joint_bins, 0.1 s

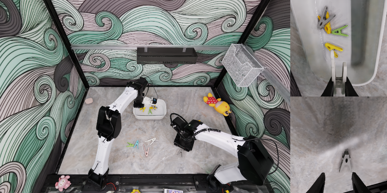R joints 40 85 52 -56 -1 68, 181 -150 54, 1 1 -100, -47 -88 -2, 44. L joints -25 128 119 -66 0 70, 451 96 115, 24 -10 -97, -97 8 -25, 18. Camera -118 74 872, 65 -1 -76, 0 -100 1

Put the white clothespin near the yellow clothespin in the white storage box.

128 128 128 128 128 128 124 128 128 128 128 128 128 0
